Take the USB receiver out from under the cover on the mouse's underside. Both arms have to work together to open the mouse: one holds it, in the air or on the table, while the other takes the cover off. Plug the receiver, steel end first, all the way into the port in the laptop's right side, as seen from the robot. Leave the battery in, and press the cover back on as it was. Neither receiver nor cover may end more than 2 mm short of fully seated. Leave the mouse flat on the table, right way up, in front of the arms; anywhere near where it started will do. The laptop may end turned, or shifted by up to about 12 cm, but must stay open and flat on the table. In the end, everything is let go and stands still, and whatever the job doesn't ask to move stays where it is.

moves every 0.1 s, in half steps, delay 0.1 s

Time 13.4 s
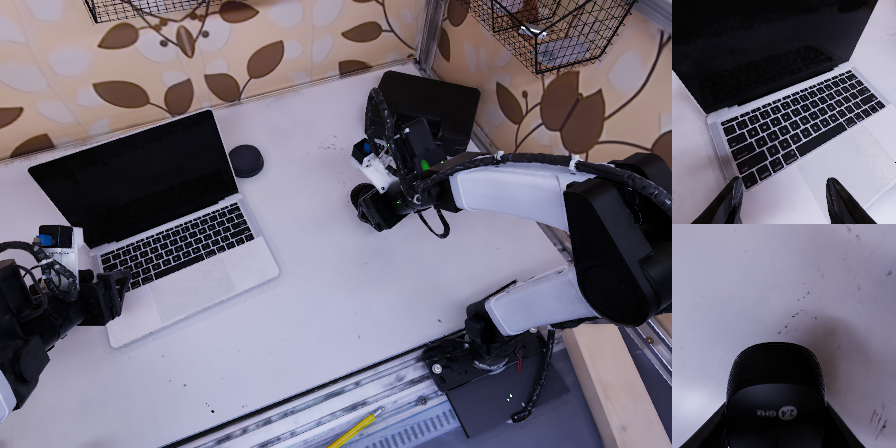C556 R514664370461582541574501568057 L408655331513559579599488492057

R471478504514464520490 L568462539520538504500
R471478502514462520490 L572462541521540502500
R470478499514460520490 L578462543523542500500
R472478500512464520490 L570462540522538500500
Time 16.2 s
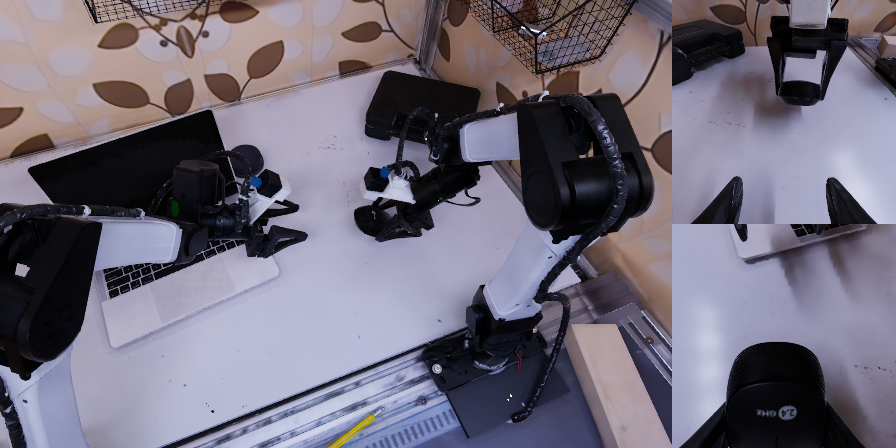C556 R516666361428569490489502599057 L483660358590537522525497403057

R473488503498492521490 L544506498502520494500
R471490504498494521490 L536504497500514494500
R466492504499496519490 L529506496500510496500
R464494503499496519490 L531504497500508496500
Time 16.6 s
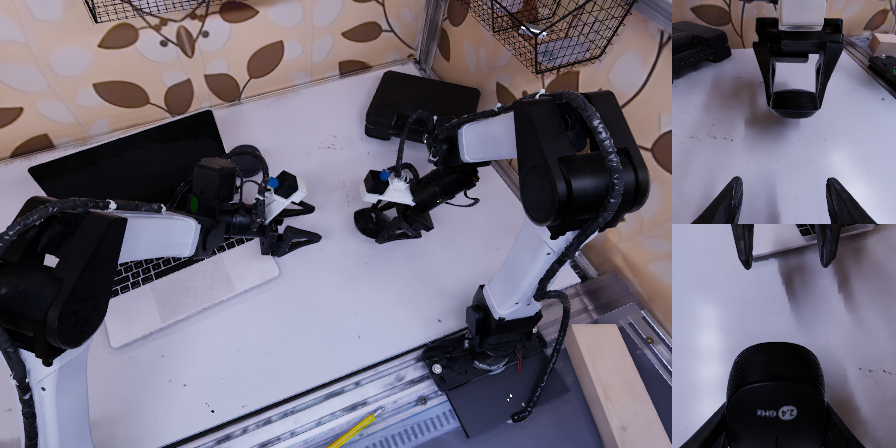C556 R515667360428568489487502599057 L489662359592536517519498402057

R464494503499498519490 L530502499501508496500
R468498500495498519490 L528498505502506494500
R469500497493500519490 L525498508502504494500
R468502494493498519490 L525500508
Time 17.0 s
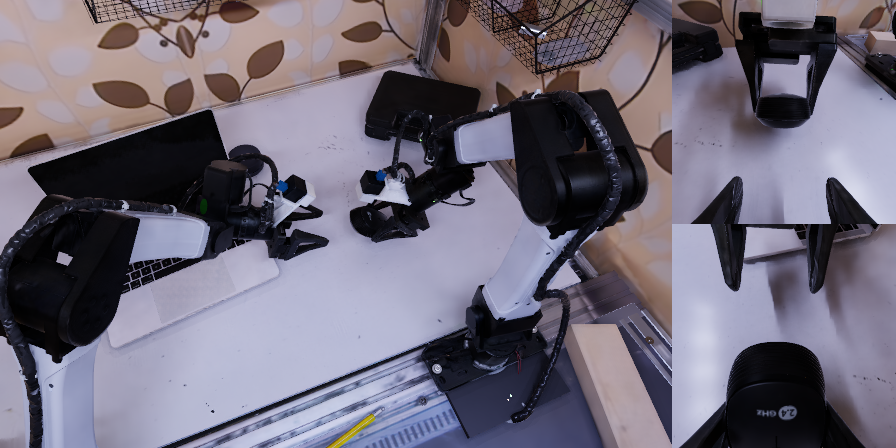C556 R514668361427568490486499599057 L492664358592536514517497401057

R469500492493498519490 L523500507
R470496495493498519490 L519496507
R474494494493498517490 L513494510
R476492495493498517490 L509492510
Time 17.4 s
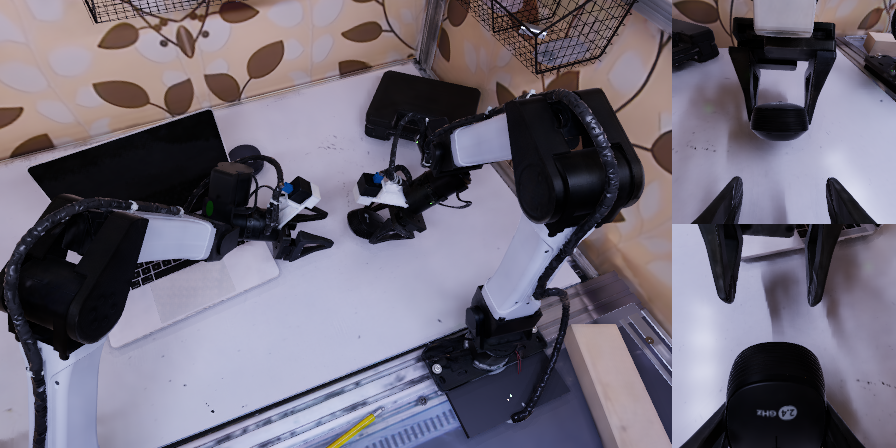C556 R512669361427568490486499599057 L494665358592536513516496401057

R477492493493498519490 L509494510
R477492493491498518490 L510494508
R479492492492498516490 L508494507
R483490493495498513490 L507496505
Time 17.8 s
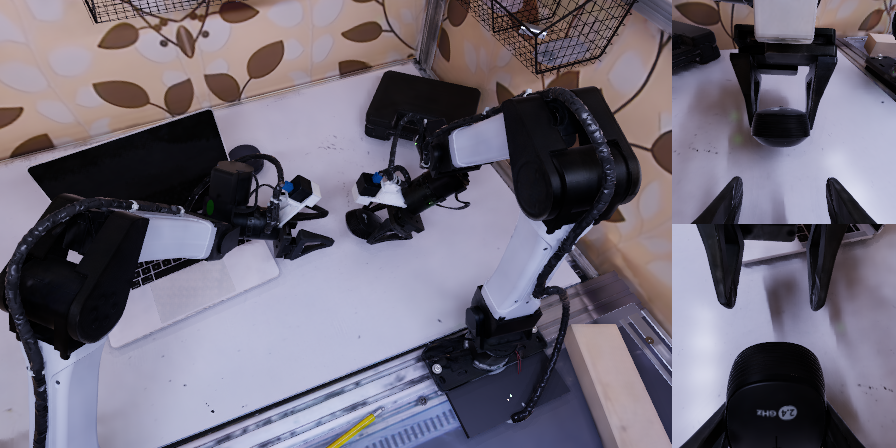C556 R511669361426566489485500599057 L495664359593535514516497401057

R488488498498500510490 L506498502
R494492500500500506490
R498496499
hold
